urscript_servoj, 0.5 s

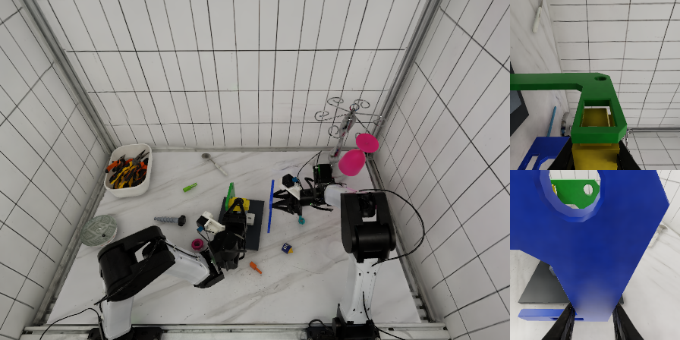R joints 2 117 71 -17 -68 -61, 406 -131 104, 13 93 -34, 99 -14 0, 37. L joints -58 114 44 69 -51 -89, 347 -10 162, 99 -13 -1, 1 0 100, 30. Camera -126 -65 893, 65 0 -76, 0 -100 -1
servoj([0.0342, 2.0405, 1.2323, -0.2941, -1.1858, -1.0581]) # right
rq_move(153) # right
servoj([-1.0197, 1.9843, 0.7751, 1.2107, -0.8967, -1.5598]) # left
rq_move(174) # left

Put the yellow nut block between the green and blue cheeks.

rq_move(255) # right
servoj([-0.9941, 1.9541, 0.7278, 1.2284, -0.8494, -1.5614]) # left
rq_move(255) # left
